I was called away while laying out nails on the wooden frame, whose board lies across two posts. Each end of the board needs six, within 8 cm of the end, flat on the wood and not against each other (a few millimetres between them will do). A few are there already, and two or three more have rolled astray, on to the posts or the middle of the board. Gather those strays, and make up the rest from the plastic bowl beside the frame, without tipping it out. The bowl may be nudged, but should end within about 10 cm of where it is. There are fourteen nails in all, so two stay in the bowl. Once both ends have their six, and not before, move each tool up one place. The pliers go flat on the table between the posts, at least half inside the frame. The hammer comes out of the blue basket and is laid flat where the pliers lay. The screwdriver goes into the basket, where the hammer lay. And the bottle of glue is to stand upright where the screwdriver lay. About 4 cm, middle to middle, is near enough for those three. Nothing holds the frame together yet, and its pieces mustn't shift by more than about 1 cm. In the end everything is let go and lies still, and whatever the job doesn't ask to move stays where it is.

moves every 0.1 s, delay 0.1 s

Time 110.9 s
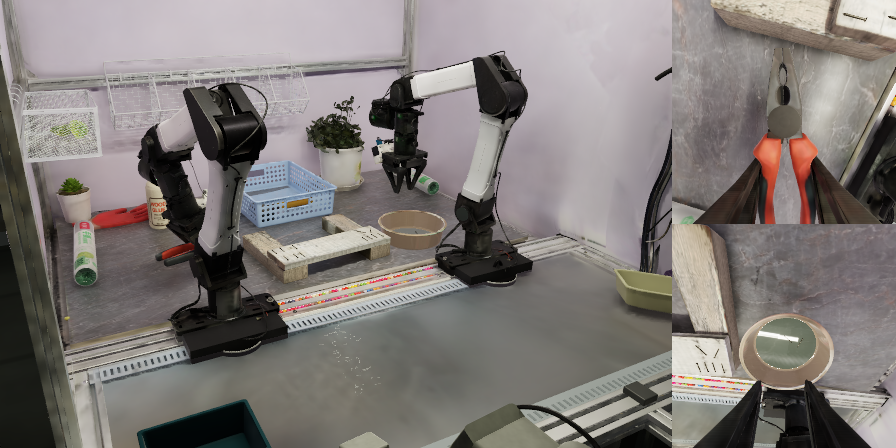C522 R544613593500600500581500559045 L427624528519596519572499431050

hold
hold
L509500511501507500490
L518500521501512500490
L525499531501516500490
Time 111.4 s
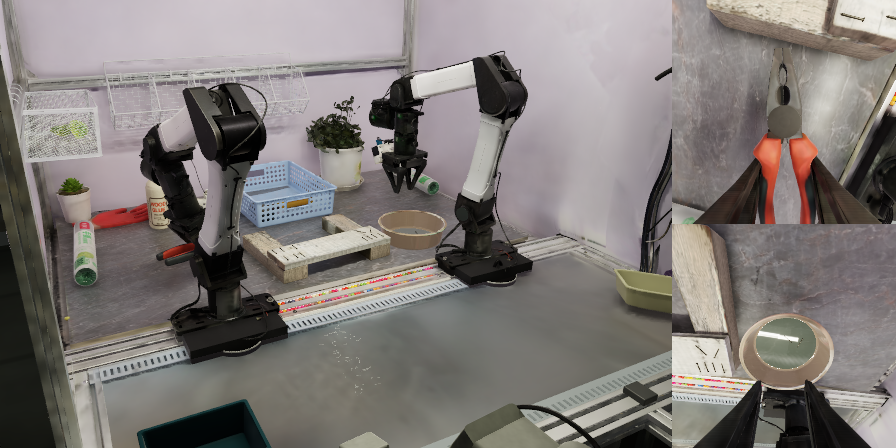C522 R544613593500600500581500559045 L430624529520596517567499426050

L524500535501516500490
L522501536501515500490
L522501536501514500490
L522501536501515500490
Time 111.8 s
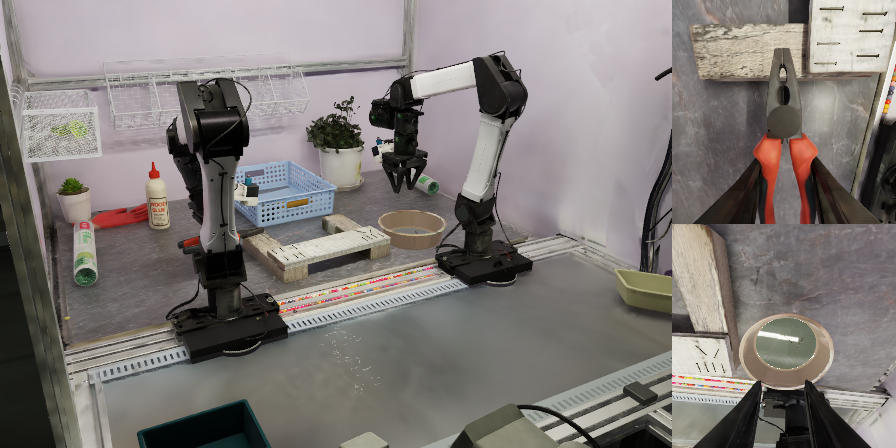C522 R544613593500600500581500559045 L439624540524596512550498413050

L523501536502515500490
L523502536502515500490
L524502535502516500490
L524502535501516500490
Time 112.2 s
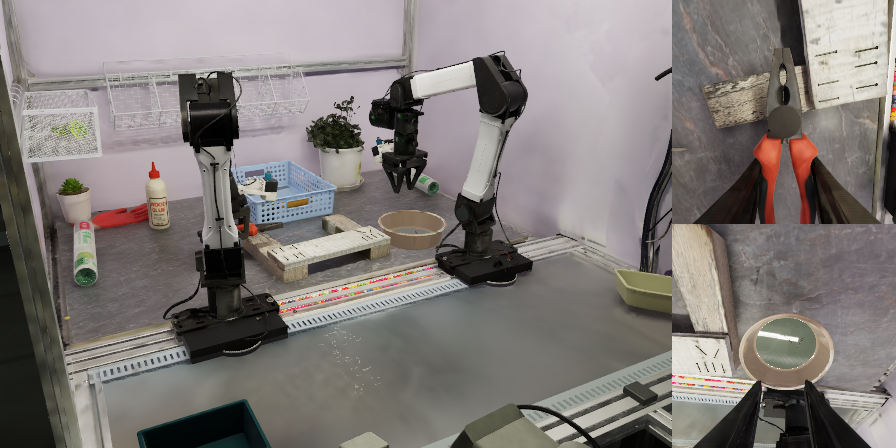C522 R544613593500600500581500559045 L447623549526596508535498407050

L524502535501517500490
L525503535501518500490
L525503532501519500490
L526504530500520500490
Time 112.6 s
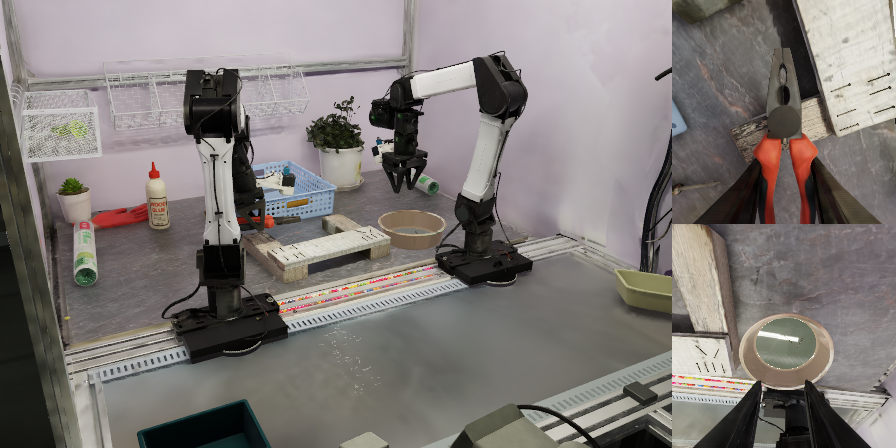C522 R544613593500600500581500559045 L457623563527596504516500401050

L526504528499520500490
L526504528499520500490
L525504527498520500490
L525504526498521500490
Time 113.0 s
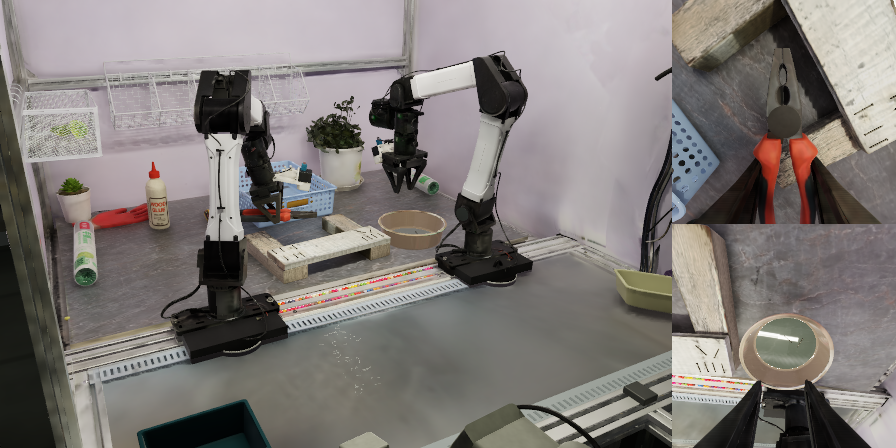C522 R544613593500600500581500559045 L466623574527596500497501400050

L525505525498521500490
L524509523497521501490
L523514520497521501490
L515527511496521501490
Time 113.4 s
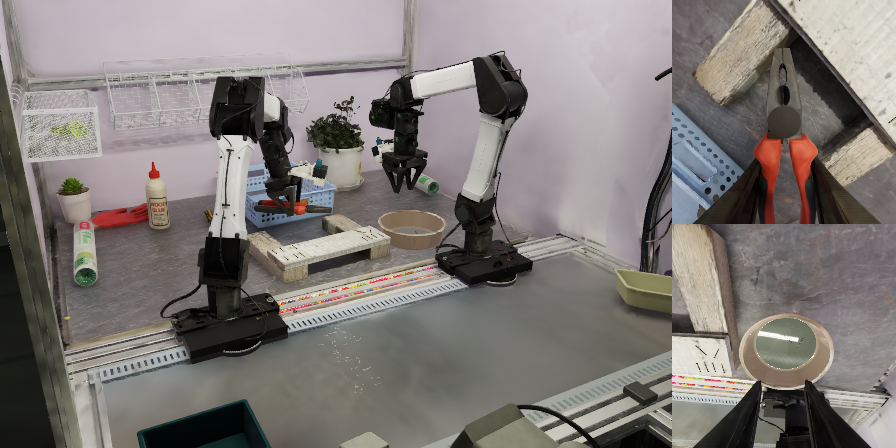C522 R544613593500600500581500559045 L474623584527596497479503402050

L506536501496520501490
L499533493495516501490
L497531494497511501490
L498528495498507500490
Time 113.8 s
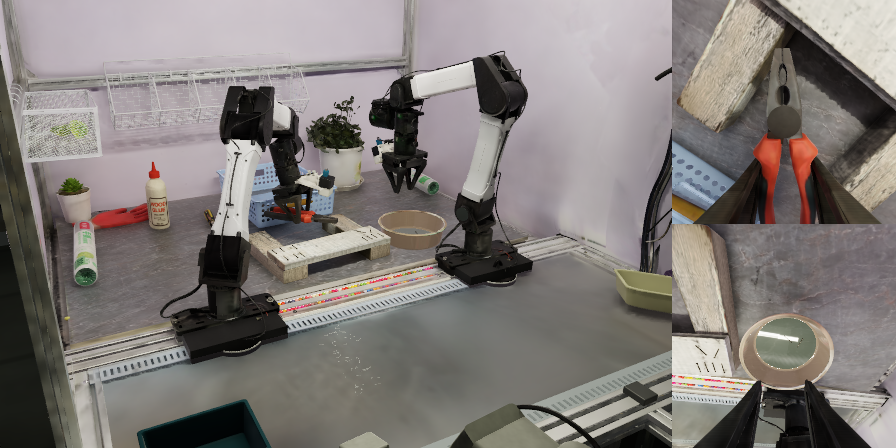C522 R544613593500600500581500559045 L477630587525596491463501407050

L498529496498504500490
L498529496497503500490
L498528496497502500490
L498524495497502500490
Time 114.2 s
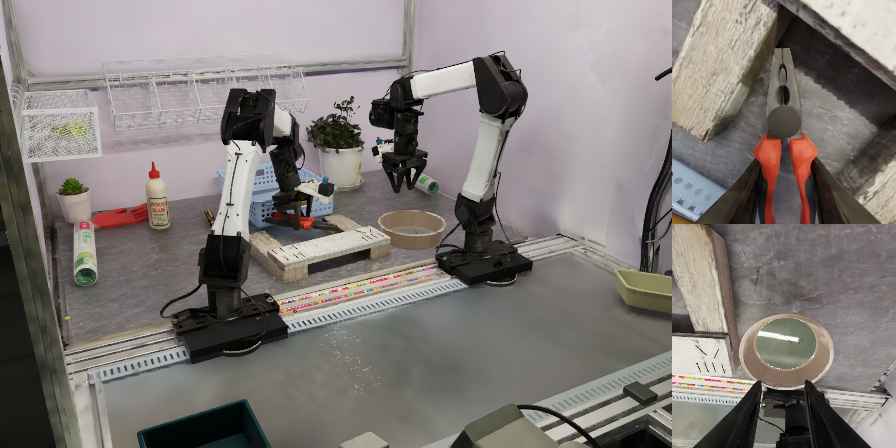C522 R544613593500600500581500559045 L478635587525596491461501408050

L498522494497502500490
L498522494497502500490
L497523494497502500490
L497524493497502500490
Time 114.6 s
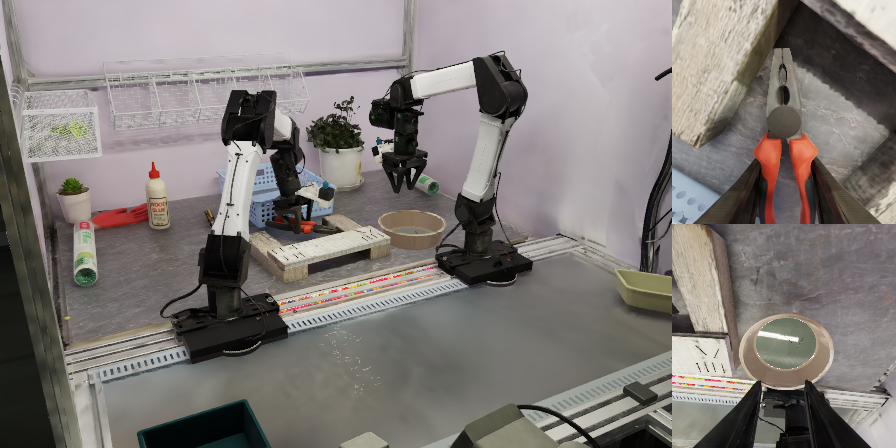C522 R544613593500600500581500559045 L478637587525596491460502408050

L498521493497502500490
L498518493497502500490
L498515494497502500490
L498515493496501500490
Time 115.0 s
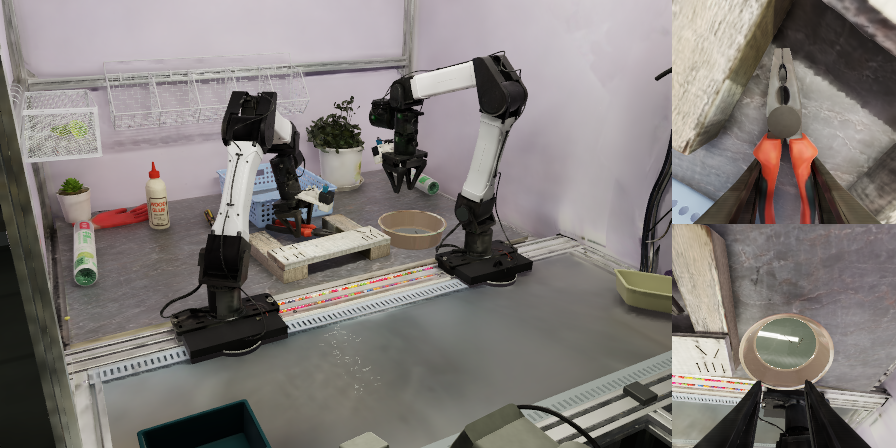C522 R544613593500600500581500559045 L478639587525596492460502408050

L497515492496501501490
L498515492496501501490
L498513493496501500490
L498508496
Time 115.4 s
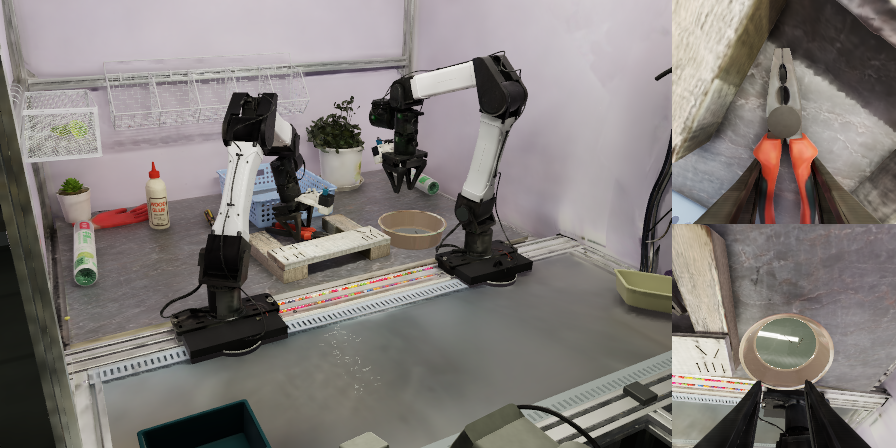C522 R544613593500600500581500559045 L478641586525596489460500408050

L499502498
hold
hold
L500499500500500500518
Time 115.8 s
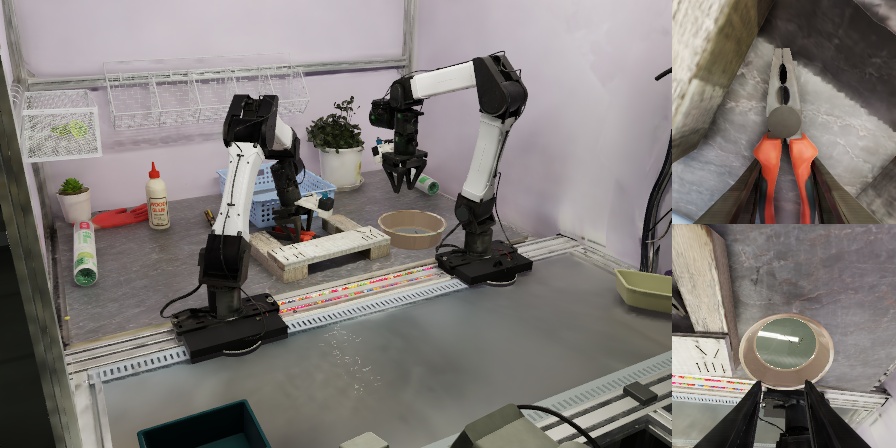C522 R544613593500600500581500559045 L477643585525596488459499409050

L500499499500500500518
L500499499500500500516
hold
hold
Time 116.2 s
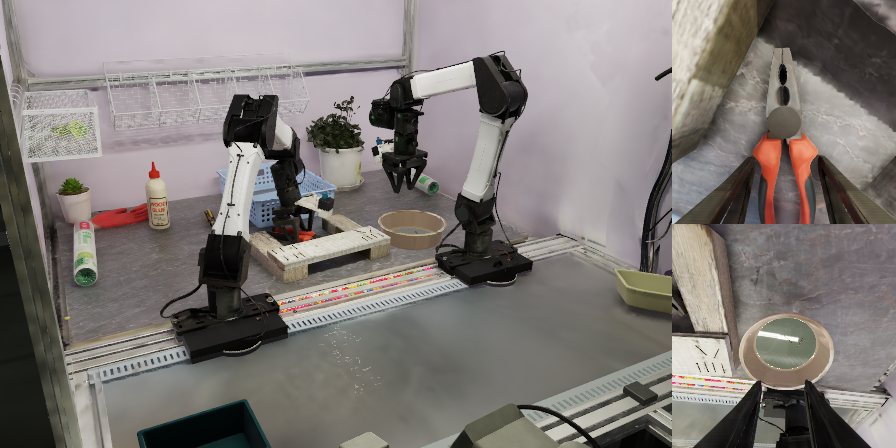C522 R544613593500600500581500559045 L477643585525596488459499409067

hold
L500476500
L500452500
L500430501503500499500
L501415503507500498500
L497417506507498497500
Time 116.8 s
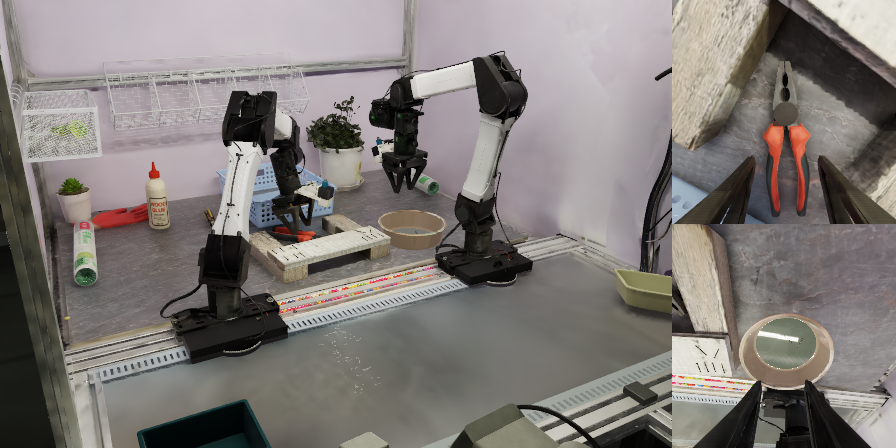C522 R544613593500600500581500559045 L477632586525596489459500409067

L493426510505496497500
L488454519503488496487
L484478523500482495487
L484502526497477494493
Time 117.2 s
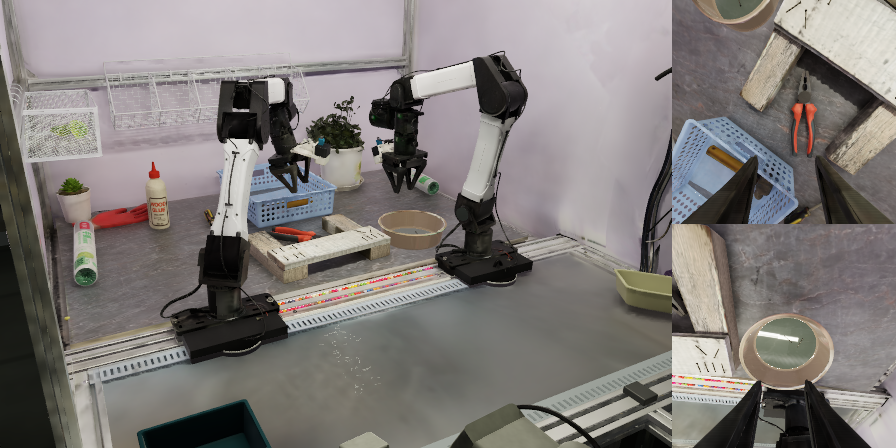C522 R544613593500600500581500559045 L476608593530596502464514408058

L485512533498474493500
L487513538500472492500
L488509545503472491500
L488505549506471491500
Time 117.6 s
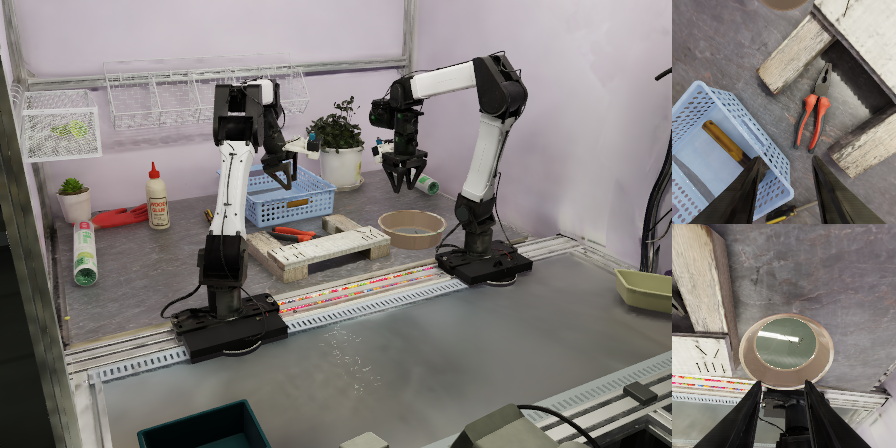C522 R544613593500600500581500559045 L469610601534594508491512401054

L488505551506471491500
L488506551506471491500
L487506553506471491500
L486506553507470491500
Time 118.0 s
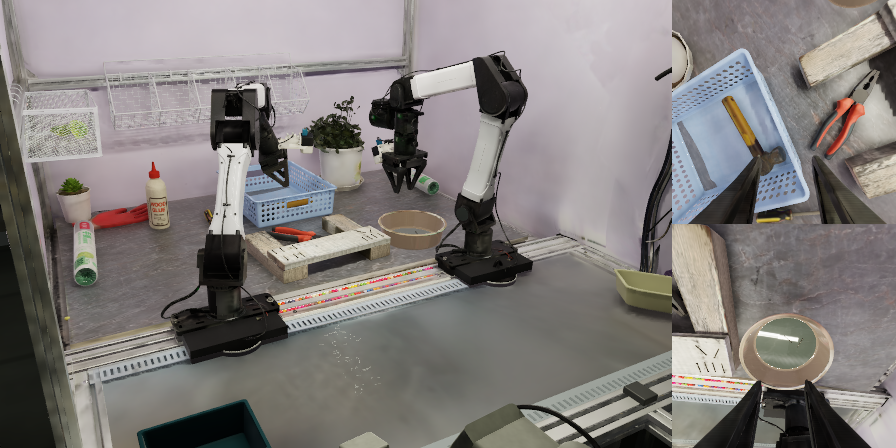C522 R544613593500600500581500559045 L465612613537590522518516403054

L485505553507470491500
L485508552508470491500
L485512552508470491500
L487521544505477493500
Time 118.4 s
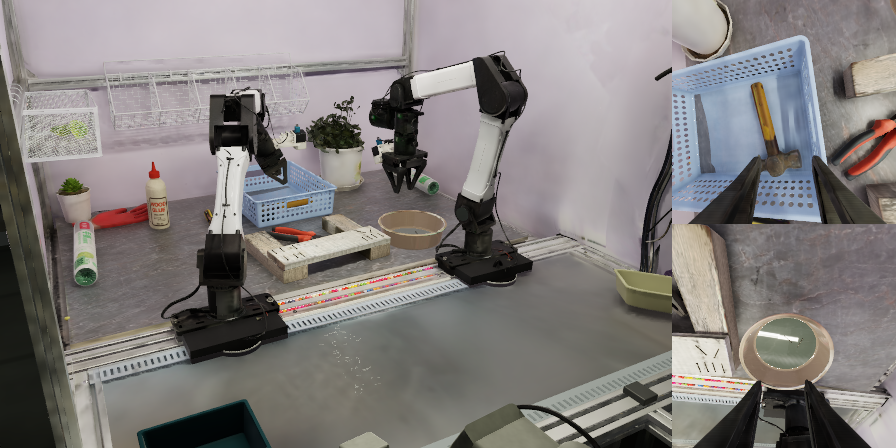C522 R544613593500600500581500559045 L461613624536586536545518412054

L489529535501485496500
L490533527498490499500
L492522521500494500500
L494515514500495501500
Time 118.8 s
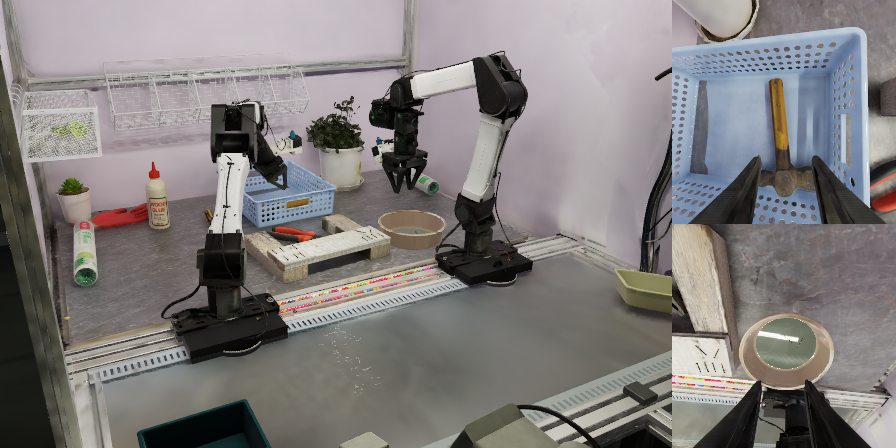C522 R544613593500600500581500559045 L460621631536586538554514417054

L494511510501496501500
L494512511500496501500
L494516510500496502500
L494518510499496502500
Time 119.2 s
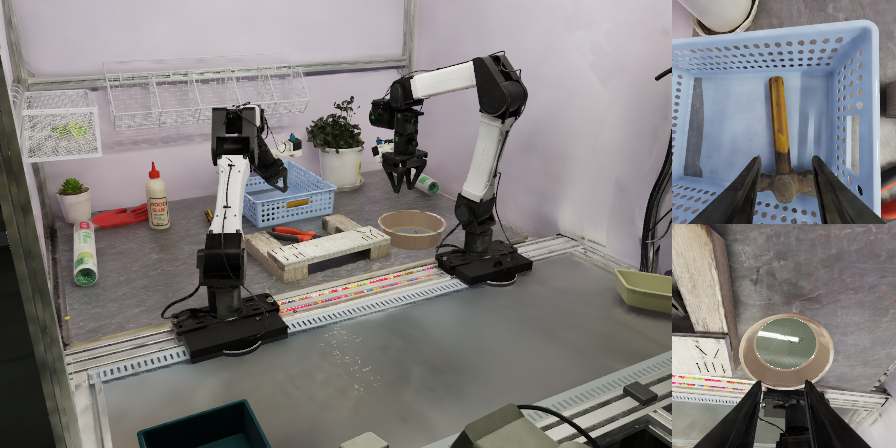C522 R544613593500600500581500559045 L459623631536586537554513417054

L494518508499497502500
L494518509499497502500
L494517509500497502500
L494512509501497502500
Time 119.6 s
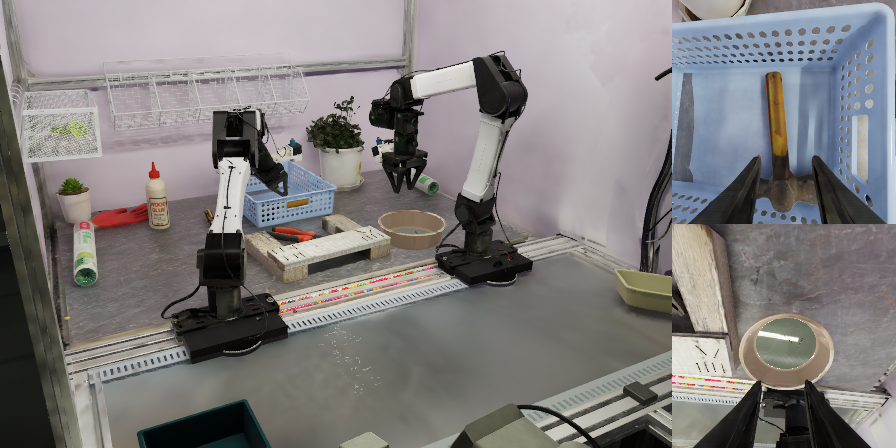C522 R544613593500600500581500559045 L459627631536587535555511417054

L494509509501497502500
L494509509501497502500
L494508509501497502500
L494508509501497502500
L494507509502497502500
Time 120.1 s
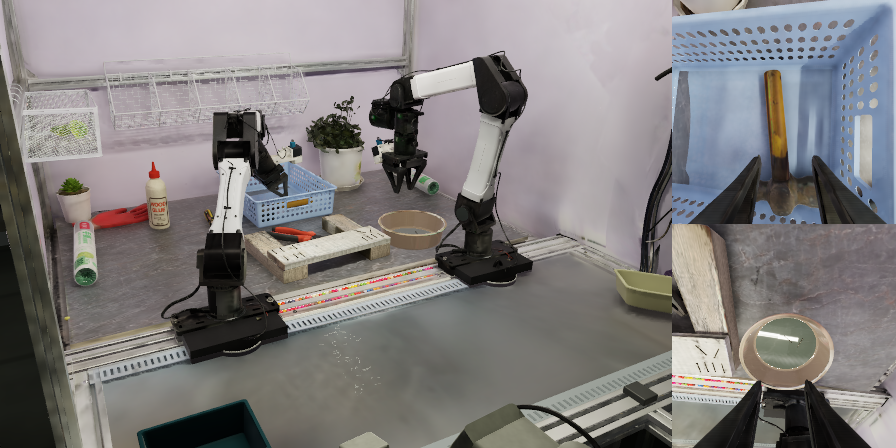C522 R544613593500600500581500559045 L459627631535587535555511417054

L494507507501497502500
L495504506501498502500
L497503505
L498500503
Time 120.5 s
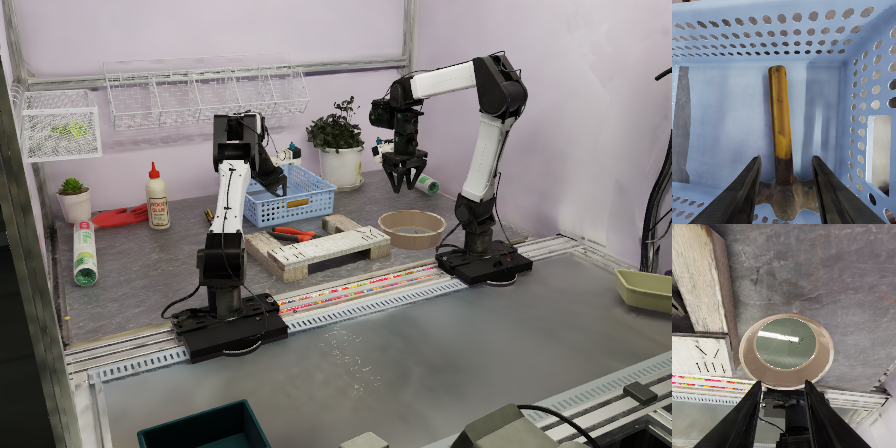C522 R544613593500600500581500559045 L458630633533588535556512418054

L500498501
L500497501
L501497500
L501497500
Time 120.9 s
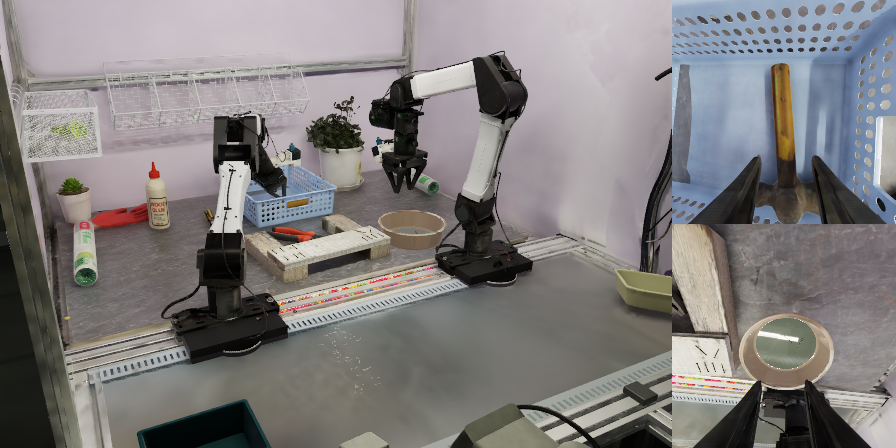C522 R544613593500600500581500559045 L458630633533587536557512418054

L501497500
L501497500
L501497500
L501497500
L501497500
L500497500
L501498500
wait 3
L500508502498497499500
L500518505495494500500
L500526505495493500500
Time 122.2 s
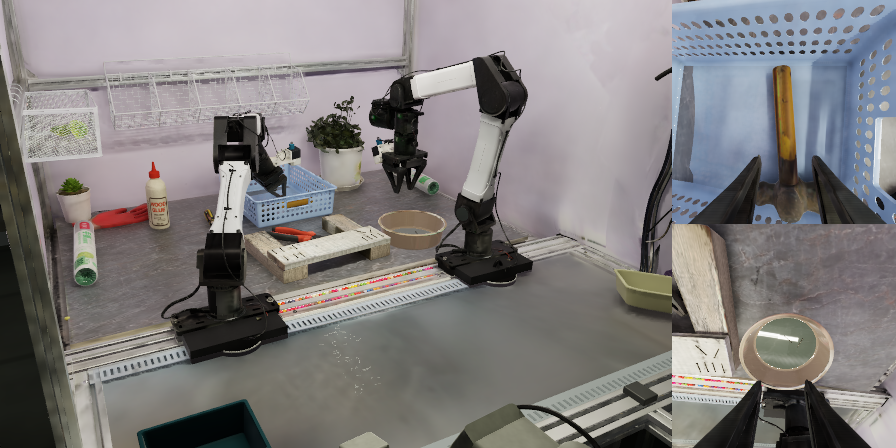C522 R544613593500600500581500559045 L458629634532587537557513419054

L501538501493494500500
L501542495492496500500
L501541497495498500500
L501538498496499500500
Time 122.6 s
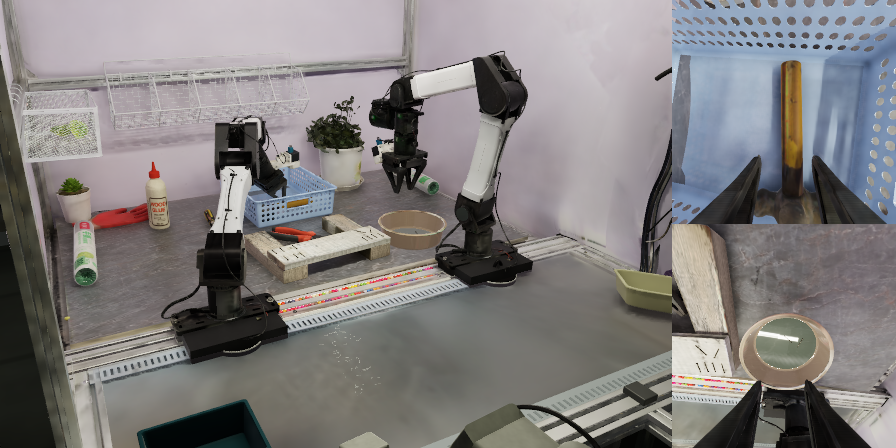C522 R544613593500600500581500559045 L457635636531588536562510422054

L501533498
L502522501499499501460
L502519500499500501460
L502516499499500501465
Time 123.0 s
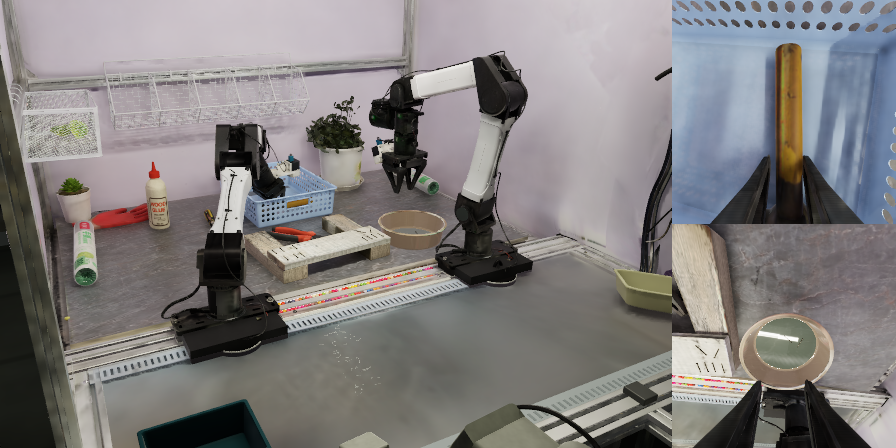C522 R544613593500600500581500559045 L457639635531588535562509422031

L501515499499500501475
L501515499499500501475
L501515499499500501475
L502493502504500500490
L502471504509500500490
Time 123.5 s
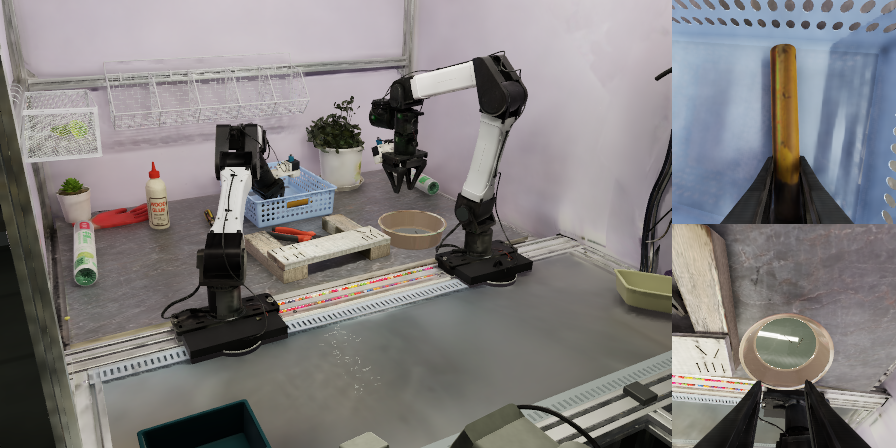C522 R544613593500600500581500559045 L457639635531588535562509422026

L503450505513500500490
L503429507516500500490
L503429511517500500490
L502410517522500499490
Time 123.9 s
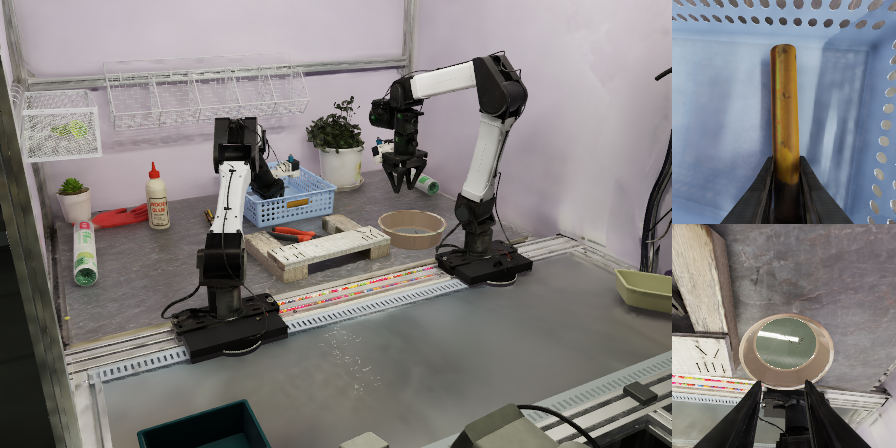C522 R544613593500600500581500559045 L457637633531588535563509423026

L503419517521500499490
L503410517523501499490
L504424515520501499490
L504429513517501499490
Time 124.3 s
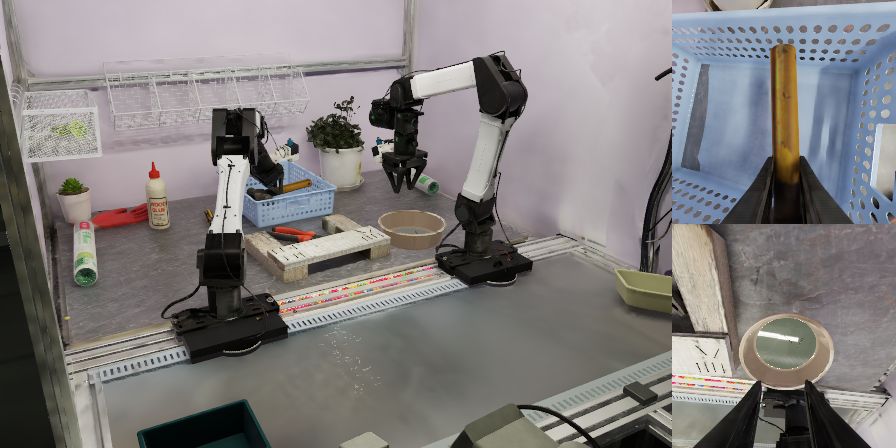C522 R544613593500600500581500559045 L457626634531585543563516424026

L504432513516501499490
L504436513515501499490
L505442513515501499490
L505450511513501499490
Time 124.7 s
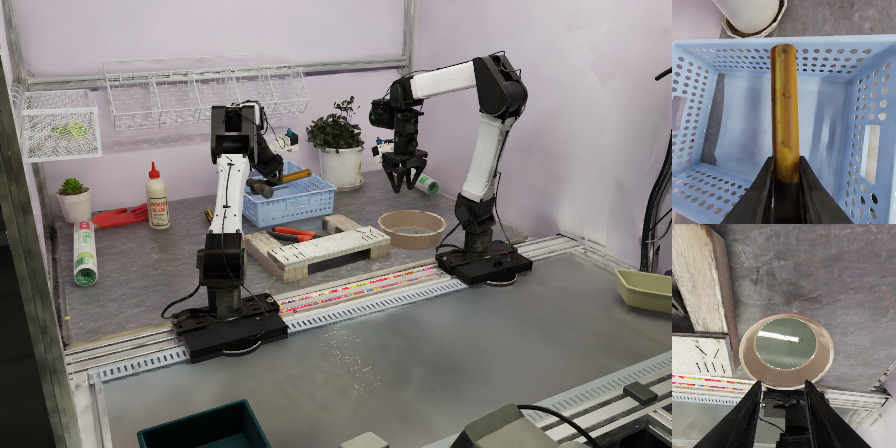C522 R544613593500600500581500559045 L457619635530584546563518424026

L505456509512501499490
L504455510513501499490
L504455512513501499490
L503455512513501499490
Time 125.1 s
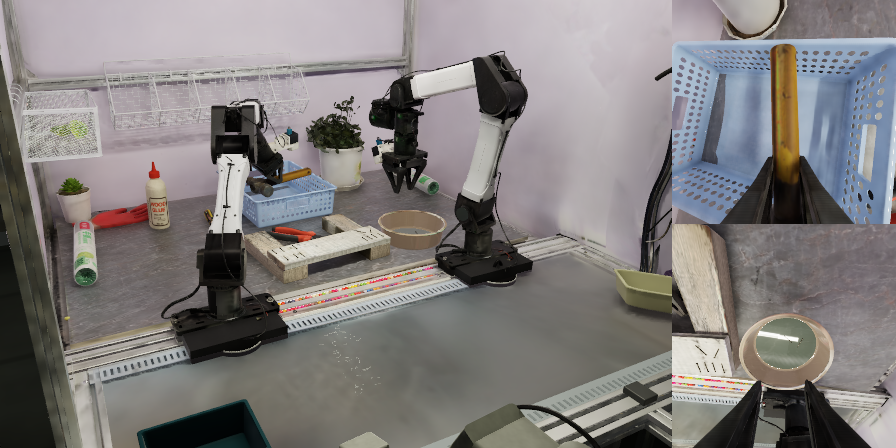C522 R544613593500600500581500559045 L457619635530584545563518424026

L503457511513501499490
L502466508510501499490
L502480505506501499490
L502498503
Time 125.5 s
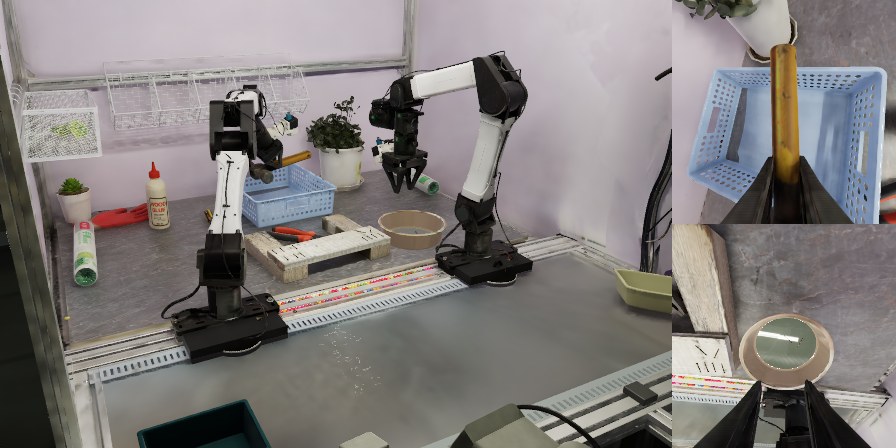C522 R544613593500600500581500559045 L457606638531578554563526427026

L501512501
L500516499497500500490
L500516499497500500490
L496514486496499500490
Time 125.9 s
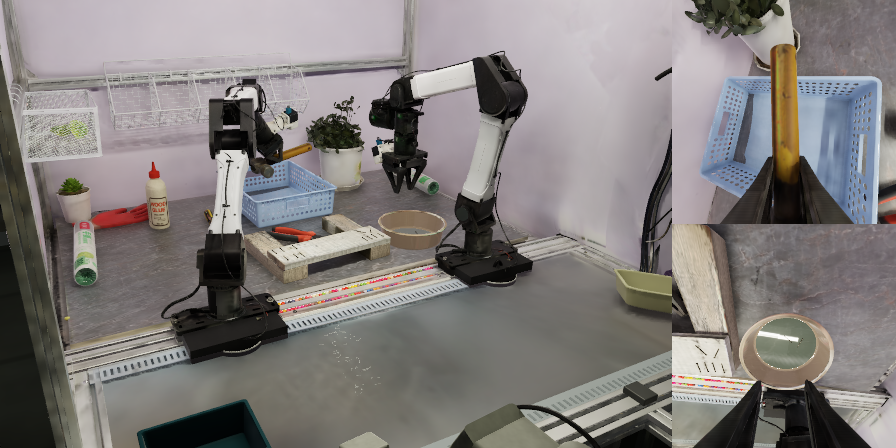C522 R544613593500600500581500559045 L457604638531576556563528427026

L492511473496498500490
L488503461496497500490
L485483461500496500490
L481470468505496501490
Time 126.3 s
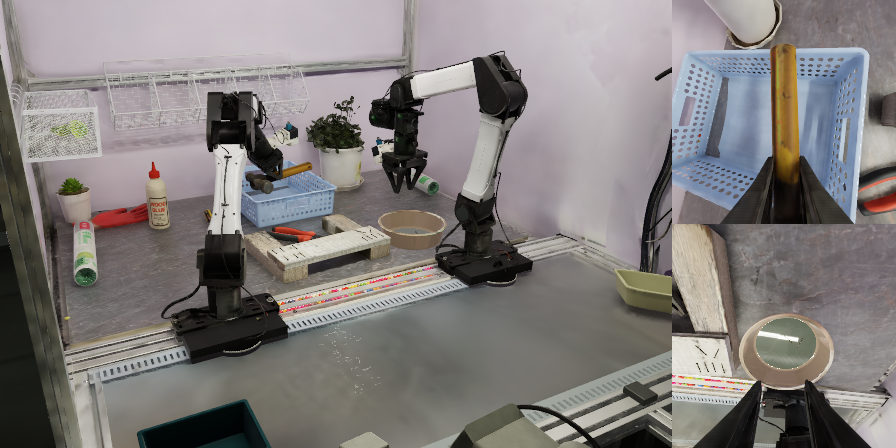C522 R544613593500600500581500559045 L457614628532582547563519425026

L479470470506495501490
L481482467504496501490
L482495462500496501490
L484504460498496500490
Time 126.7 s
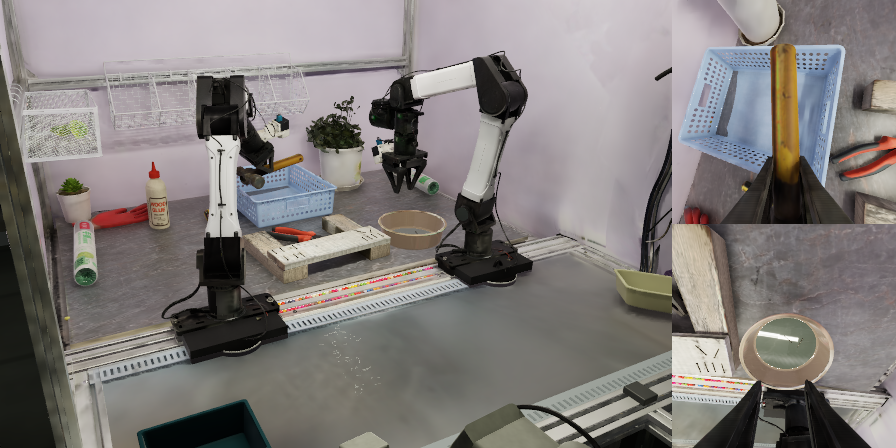C522 R544613593500600500581500559045 L452606615529580552567522429026

L484506460497497500490
L483505461498497501490
L484504462499497501490
L485505462499497501490
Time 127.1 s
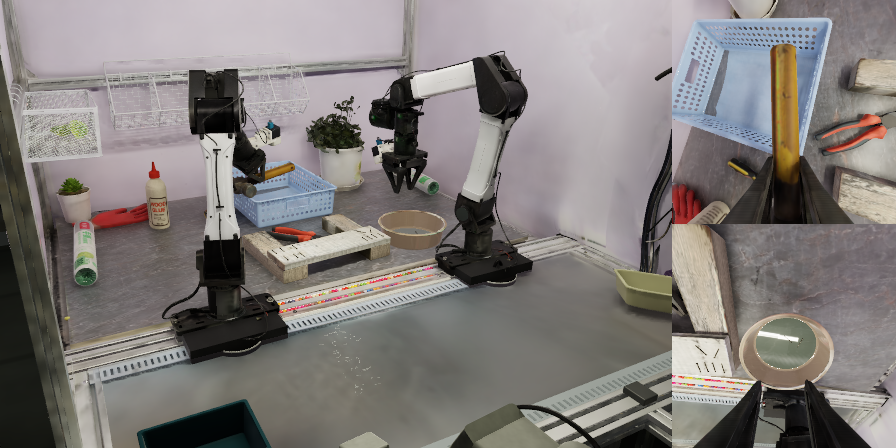C522 R544613593500600500581500559045 L447608602527582550570519431026

L485508461
L485510461498498500490
L486512460497498500490
L487513460497499500490
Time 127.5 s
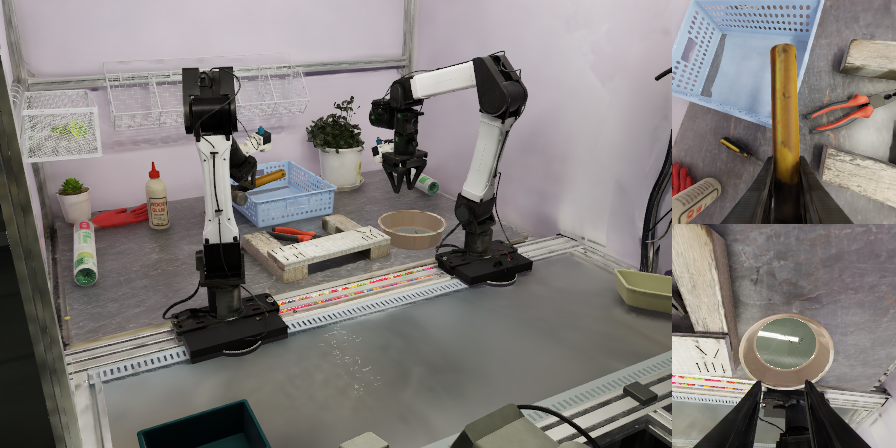C522 R544613593500600500581500559045 L443609592526582551572518434026

L488513459497499500490
L488514458496499500490
L488514457496499500490
L488515457495499500490
